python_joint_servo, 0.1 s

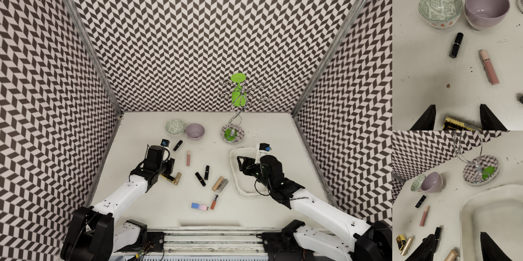R joints 31 61 28 4 7 36, 304 -146 149, 81 35 -47, 9 -87 -48, 57. L joints -18 69 35 -10 -3 -2, 323 212 105, 69 -17 -70, -24 -97 -1, 51. Camera -115 70 877, 63 0 -78, 0 -100 0
right.servo_j([0.536, 1.057, 0.495, 0.073, 0.117, 0.632])
right.gripper.move(0.057)
left.servo_j([-0.310, 1.204, 0.614, -0.176, -0.050, -0.032])
left.gripper.move(0.051)

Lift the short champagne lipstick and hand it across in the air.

right.servo_j([0.630, 1.054, 0.583, -0.078, 0.116, 0.808])
right.gripper.move(0.052)
left.servo_j([-0.373, 1.279, 0.746, -0.421, -0.089, -0.102])
left.gripper.move(0.046)
